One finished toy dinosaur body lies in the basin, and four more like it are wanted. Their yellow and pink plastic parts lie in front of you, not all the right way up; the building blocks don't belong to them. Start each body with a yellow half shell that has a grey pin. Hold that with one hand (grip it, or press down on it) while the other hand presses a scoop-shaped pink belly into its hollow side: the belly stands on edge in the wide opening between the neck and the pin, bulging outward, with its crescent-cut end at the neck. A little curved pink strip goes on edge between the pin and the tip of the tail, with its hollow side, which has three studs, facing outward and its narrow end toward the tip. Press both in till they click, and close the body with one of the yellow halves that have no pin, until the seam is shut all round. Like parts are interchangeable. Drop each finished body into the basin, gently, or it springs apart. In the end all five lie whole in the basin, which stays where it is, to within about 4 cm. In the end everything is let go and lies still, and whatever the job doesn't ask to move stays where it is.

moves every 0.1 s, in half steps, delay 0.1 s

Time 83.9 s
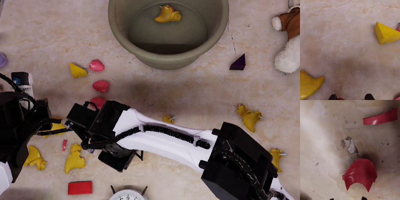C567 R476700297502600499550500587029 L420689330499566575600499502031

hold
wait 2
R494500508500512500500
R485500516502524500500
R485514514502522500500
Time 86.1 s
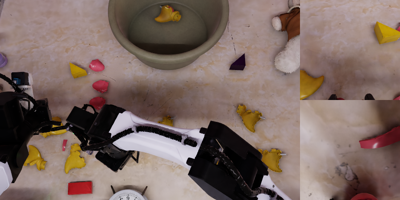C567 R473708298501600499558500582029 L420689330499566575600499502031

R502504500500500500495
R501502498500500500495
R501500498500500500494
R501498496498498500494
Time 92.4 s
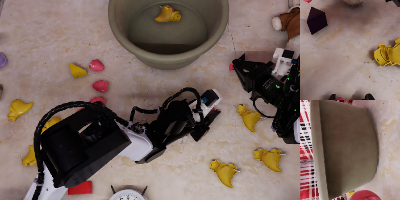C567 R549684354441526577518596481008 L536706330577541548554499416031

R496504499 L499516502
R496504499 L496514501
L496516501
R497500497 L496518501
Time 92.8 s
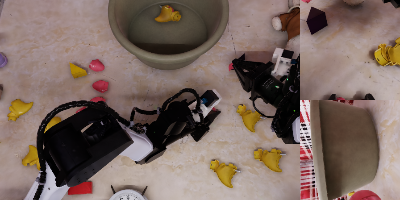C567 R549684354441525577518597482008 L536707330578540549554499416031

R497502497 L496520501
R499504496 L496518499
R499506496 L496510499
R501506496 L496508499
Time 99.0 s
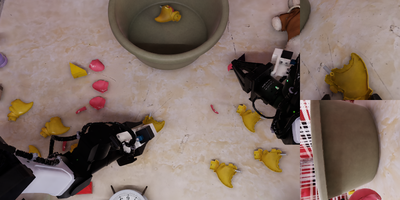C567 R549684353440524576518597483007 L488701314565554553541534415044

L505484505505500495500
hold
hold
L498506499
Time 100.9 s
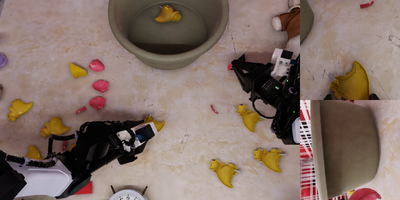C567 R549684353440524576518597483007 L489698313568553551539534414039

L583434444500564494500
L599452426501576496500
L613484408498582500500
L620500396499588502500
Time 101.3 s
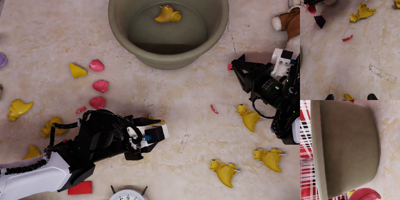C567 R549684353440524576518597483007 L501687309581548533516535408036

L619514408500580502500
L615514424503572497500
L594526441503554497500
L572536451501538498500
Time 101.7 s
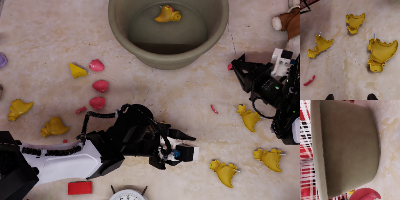C567 R549684353440524576518597483007 L520690298587549501481536409036

L544538462500524498500
L530532472500516498500
L522516482499510496500
L521502486500508494500
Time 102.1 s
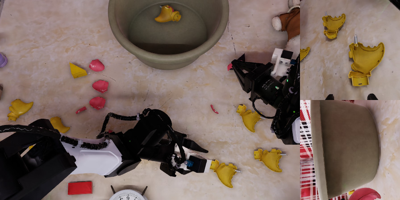C567 R549684354440524576518597483007 L526699293585552491470533411036

L518494489500508494500
L516490490500506494500
L514488490501506496500
L512490489499506496500
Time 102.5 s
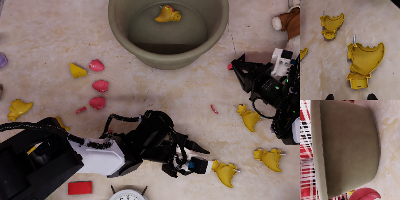C567 R549684354440524576518597483007 L527700293585551491470534411036

L512492489499506496500
L512492489499506496500
L510494489500506498500
L504496493
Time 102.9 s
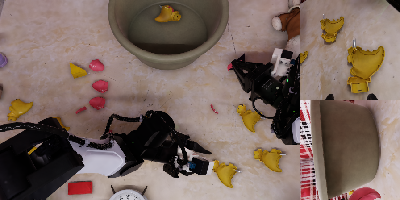C567 R549684354440524576518597483007 L528699292586550490469535412036

hold
hold
hold
hold
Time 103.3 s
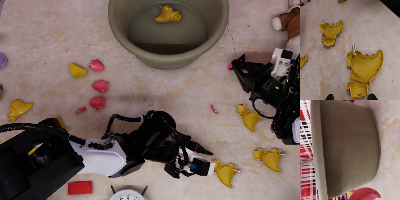C567 R549684354440524576518597483007 L529698292586549488468535412036

hold
L506520499
L512538497500502500500
L514540497
L514528499
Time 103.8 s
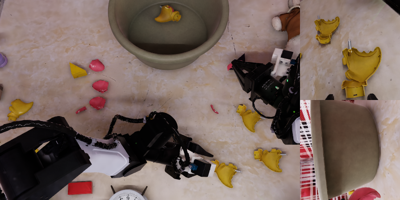C567 R549684354440524576518597483007 L529703291585551487466533412036

L516506504504500493500
L518498506504500493500
L514498507505498495500
L509498504
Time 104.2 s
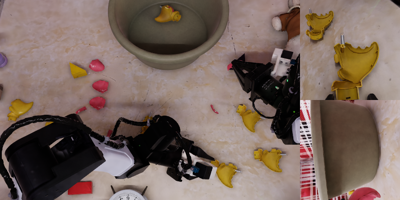C567 R549684354440524576518597483007 L530706291585551486466533412036

L505498503
L503498505
L502498508
L502498508
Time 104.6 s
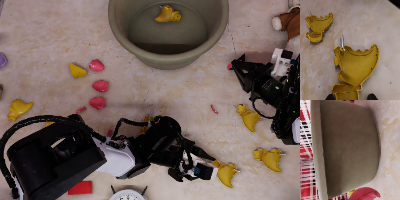C567 R549684354440524576518597483007 L531706290585551486465533412036

L501500506
L501502506
L499502504
hold
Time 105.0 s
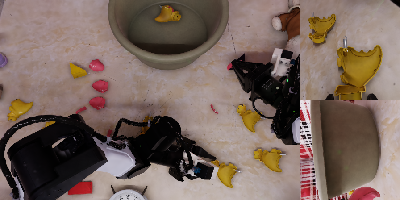C567 R549684354440524576518597483007 L531706291586550487466535413036

hold
L498502500498500500495
L498502499498500500495
L498502499498500500494
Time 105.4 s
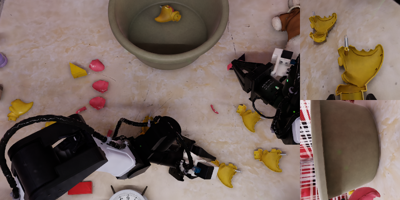C567 R549684354440524576518597483007 L531706291586550488467535412033

L500500498498500500494
L498502499498500500494
L500500498500502500494
L500502498500502500494
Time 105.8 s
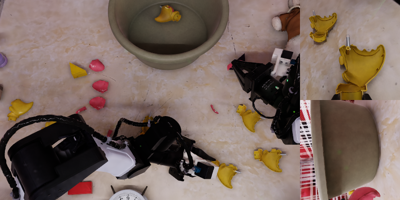C567 R549684354440524576518597483007 L531706291586550488467535412024

L500502498500502500494
L500500498500502500494
L498502499500502500495
L500500498500502500495
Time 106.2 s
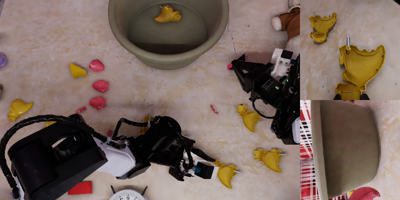C567 R549684354440524576518597483007 L531706291586550488467535412022

L500500498500502500507
R500500500500500500505
hold
hold
hold
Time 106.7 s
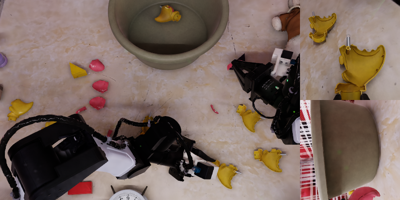C567 R549684354440524576518597483006 L531706291586550487467535412022

hold
hold
L495484514500486506505
L489466530501474512500
L485450545503454514500
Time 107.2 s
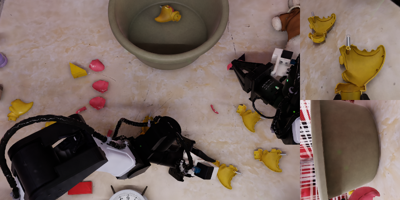C567 R549684354440524576518597483006 L531706291585551488467534412022

L483438554505438513500
L479448555504430509500
L469468557502424508500
L462484563501420504500
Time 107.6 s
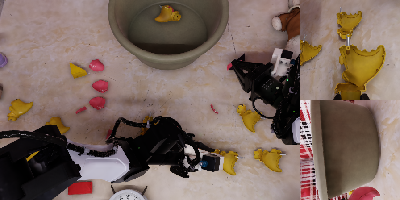C567 R549684354440524576518597483006 L530697296583554509486536408022

L461484567504418499500
L464480569506418492500
L468470570509418485500
L473474565511424479500
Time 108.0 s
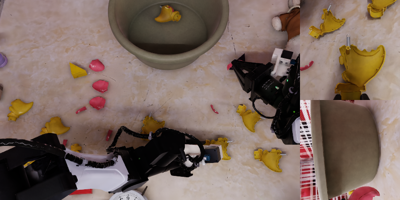C567 R549684354440524576518597483006 L526699302573558535515536408022

L475482558511430477500
L479506547507442480500
L479522538504452483500
L483524529505466486500
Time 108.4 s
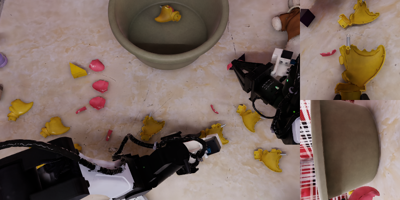C567 R549684354440524576518597483006 L524701307564553555541537417022

L485520522505476488500
L487508516506482490500
L488504511505486495500
L488502509503488497500
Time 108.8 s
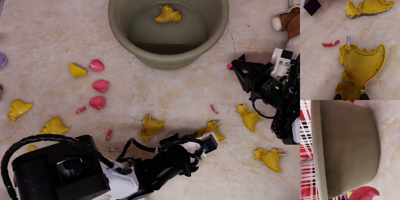C567 R549684354440524576518597483006 L523706309561551560549536420022

L485502508502490500500
L485502508502490500500
L485502508502490500500
L485502508502490500500
L487502507502490500500
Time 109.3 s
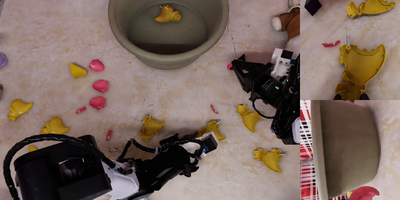C567 R549684354440524576518597483006 L523706310561551561550536421022

L487502505502492500500
L491500504502494500500
L494500501
hold
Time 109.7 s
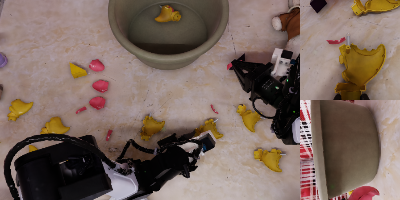C567 R549684354440524576518597483006 L522706310559550564552536423022

hold
hold
hold
L500496500484502496500
L500490502469502491500
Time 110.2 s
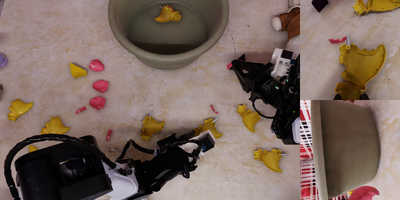C567 R549684354440524576518597483006 L521706311558550564553536424022

L501488504454502489500
L503488503445504487500
L505492503443504486500
L504494499443504486500
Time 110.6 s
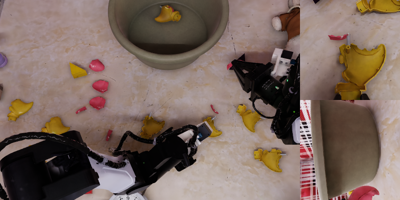C567 R549684354440524576518597483006 L521705312560557555556519419022

L504496493456506490500
L503496487470506495500
L502498485481506499500
L502498485487508499500
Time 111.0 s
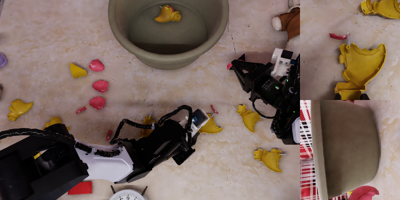C567 R549684354440524576518597483006 L521705313563562546558502419022

L502498485490508501500
L503498487490508501500
L501498489492508502500
L502498493494506501500
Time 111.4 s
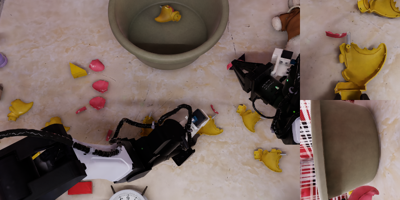C567 R549684354440524576518597483006 L521705312564563543556499417022

hold
hold
hold
hold
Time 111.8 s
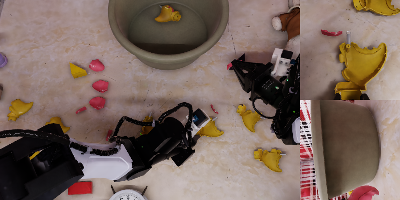C567 R549684354440524576518597483006 L521704311565565540555497416022

hold
R489508482489492499500 L494496500
R480516462476484496500 L489494499
R470514439474476494500 L483492496
R462516423471470491500 L476492496
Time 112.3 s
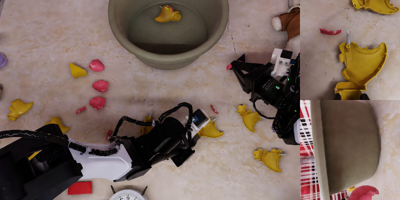C567 R548683352438526574519596481006 L521704310565566539554496416022

R454526406468466489500 L474494496
R449536395464464488500 L473494501506496499500
R444546384464462488500 L478496501505496497500
R444552378462462487500 L478498503507496496500
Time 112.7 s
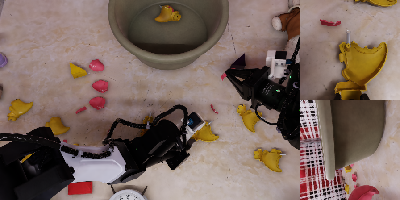C567 R542678342429533562526594480006 L518704308564567538554496416022

R438550377468462487500 L485498506507496496500
R433542383474462486500 L490498509506496499500
R428548394479464489500 L492496510506496499500
R427558407483466490500 L492496510506496499500
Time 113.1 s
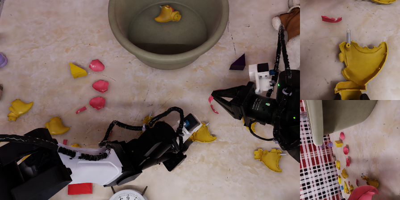C567 R531679327421541545535591479006 L516705308565566538554496416022

R447580429479476491500 L492496510506496499500
R469592450477488491500 L492496510506496499500
R489584472479496491500 L492496510506496499500
R497564480484500494500 L494496510504496499500
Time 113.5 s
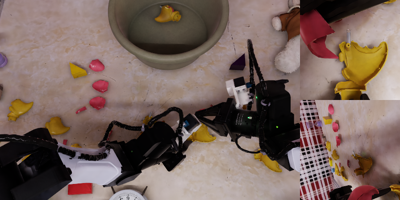C567 R522687318417546531541588478006 L516705308565566538554496416022

R499538488491502496500 L498496507
R501530489493502496500 L500496506
R501530487491502496500 L501496504
R503532487488502495500 L501496504
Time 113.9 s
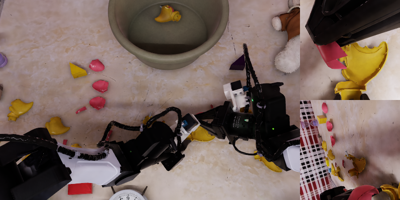C567 R522689317417547531542588478006 L515705308565565539554497416022

R502532485488502495500 L502496501
R502532485486500495500 L504496501
R502528485489500497500 L504496499
R504518491491500498500 L504496499
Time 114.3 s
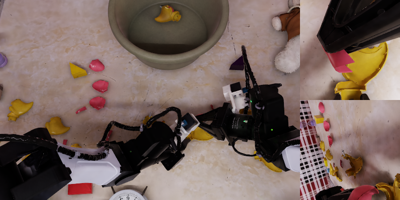C567 R522691317418548530543587476006 L515705309564565540555497417022

R502510493 L504496499
R501504498 L504496499
R501504498 L504496499
L504496499
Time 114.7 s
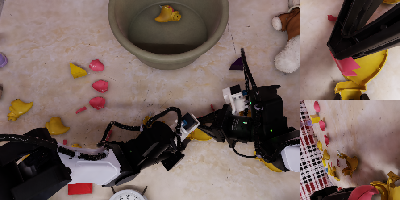C567 R522693316418550529543586474006 L515705309564565540555497417022

L504496499
L504496499
L504496499
L504496499
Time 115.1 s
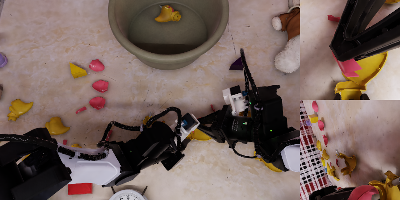C567 R522693316418550528543586473006 L515705309564565540555497417022

L504496499
L504496499
L502498501
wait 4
R495502497506498490500
R492504494510494481500
R493506496513494476500
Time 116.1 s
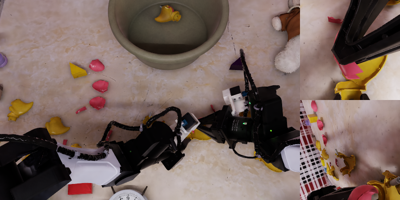C567 R522694315419552527545585473006 L515704309564565540555497417022

R497502503515496476500
R501496510516498482500
R502496510513500486500
R502494510510502489500
